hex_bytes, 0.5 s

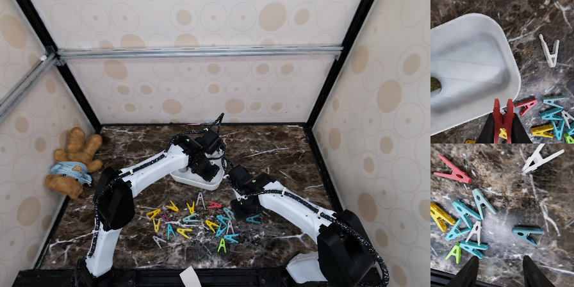R 99 788 331, -6 99 12, 94 1 33, 51. L -27 752 473, 21 95 24, 77 0 -64, 16. Camera 883, 0 77 64, 100 0 0

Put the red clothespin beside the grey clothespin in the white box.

5BE52D89979378FAAC87CABC63397186389D6E6FFF
